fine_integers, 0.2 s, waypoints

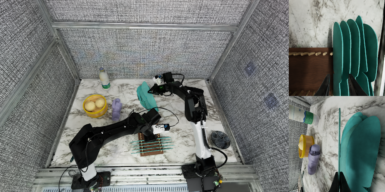R 544 -66 77, 26 78 -57, 21 -62 -76, 2. L 186 -55 96, 0 -41 -91, -100 -4 1, 30. Camera -123 50 896, 61 -7 -79, -8 -100 3
54413,-6577,7744,-22036,-945,-4136,182,18622,-5468,9599,20302,-19395,4225,2987

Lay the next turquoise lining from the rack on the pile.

54263,-6288,6714,-22100,-875,-4073,0,18879,-5910,9999,20425,-19298,4508,3002
